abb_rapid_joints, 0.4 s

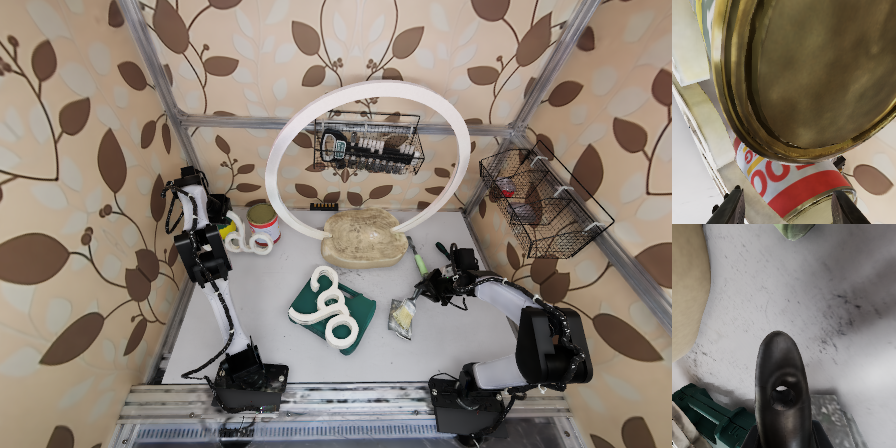R joints 5 83 43 -27 -27 50, 292 -200 75, 30 49 -82, -55 -61 -57, 25. L joints 29 131 127 -69 23 -64, 476 495 158, 43 -19 -88, 90 4 43, 48. Camera -176 90 909, 66 1 -75, 7 -100 4
T_ROB_R: MoveAbsJ [5.0,82.5,43.0,-27.4,-27.1,50.3], vmax, fine, tool0;
T_ROB_R: g_MoveTo 24.8;
T_ROB_L: MoveAbsJ [28.6,130.6,127.4,-69.1,22.7,-64.0], vmax, fine, tool0;
T_ROB_L: g_MoveTo 48.4;

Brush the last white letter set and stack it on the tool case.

T_ROB_R: g_MoveTo 14.7;
T_ROB_L: MoveAbsJ [29.0,125.2,120.0,-69.6,20.7,-63.1], vmax, fine, tool0;
T_ROB_L: g_MoveTo 43.5;
